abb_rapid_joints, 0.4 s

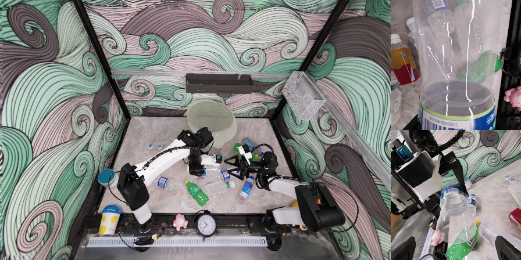R joints 11 78 20 57 -78 29, 217 -94 213, 2 100 0, 87 -1 -50, 88. L joints -45 96 92 -78 9 43, 208 46 199, -1 -21 -98, -100 0 1, 62. Camera -142 84 913, 64 -2 -77, 0 -100 2
T_ROB_R: MoveAbsJ [11.2,78.4,20.1,57.0,-77.9,29.4], vmax, fine, tool0;
T_ROB_R: g_MoveTo 87.6;
T_ROB_L: MoveAbsJ [-45.2,96.4,92.4,-78.1,9.4,42.7], vmax, fine, tool0;
T_ROB_L: g_MoveTo 61.5;

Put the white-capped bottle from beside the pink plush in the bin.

T_ROB_R: MoveAbsJ [11.4,77.9,19.3,57.2,-78.5,30.0], vmax, fine, tool0;
T_ROB_R: g_MoveTo 88.3;
T_ROB_L: MoveAbsJ [-44.9,95.9,92.7,-77.4,10.6,42.9], vmax, fine, tool0;
T_ROB_L: g_MoveTo 20.2;
